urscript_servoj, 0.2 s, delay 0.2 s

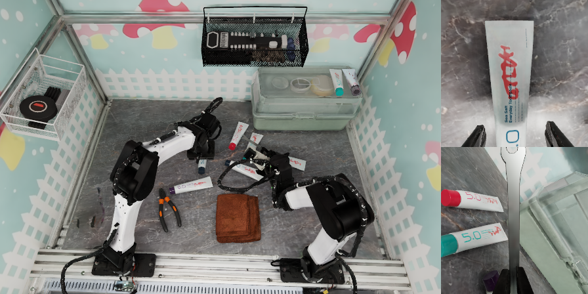R joints 24 96 28 51 11 -47, 398 -163 109, 93 21 -30, 37 -56 74, 8. L joints -32 124 94 -46 -6 -31, 412 74 46, 28 -1 -96, 2 -100 2, 49. Camera -167 -17 970, 56 2 -83, 3 -100 0
servoj([0.4164, 1.6757, 0.4833, 0.8871, 0.1962, -0.8233]) # right
rq_move(233) # right
servoj([-0.5654, 2.1591, 1.6439, -0.7989, -0.1066, -0.5371]) # left
rq_move(122) # left

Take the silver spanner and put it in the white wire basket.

servoj([0.4224, 1.6873, 0.5055, 0.9438, 0.1852, -0.8237]) # right
rq_move(255) # right
servoj([-0.5671, 2.1051, 1.6622, -0.8154, -0.1124, -0.5366]) # left
rq_move(119) # left
